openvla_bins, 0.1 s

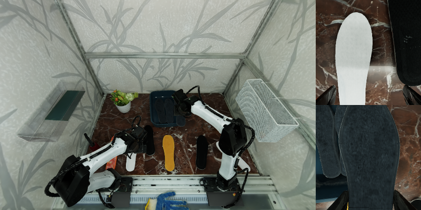R 159 51 886, 4 22 97, 100 3 -5, 61. L -139 280 816, -1 45 89, 100 -4 4, 90. Camera 878, 0 -64 -77

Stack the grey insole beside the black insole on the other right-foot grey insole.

122 122 136 128 129 127 121 133 124 132 127 127 127 248
